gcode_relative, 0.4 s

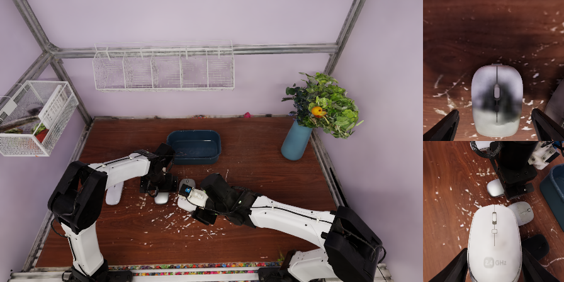R 212 -6 132, 35 58 -73, 92 -36 16, 59. L 323 144 31, 12 2 -99, 0 -100 -2, 88. Camera -127 -50 886, 63 -1 -77, -2 -100 0

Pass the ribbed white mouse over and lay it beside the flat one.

T1 G91 G1 X34.2 Y42.2 Z3.9 A3.8 B-7.7 C-29.0 S18.2
T2 G91 G1 X6.7 Y-56.2 Z87.7 A-11.6 B13.1 C10.8 S88.4
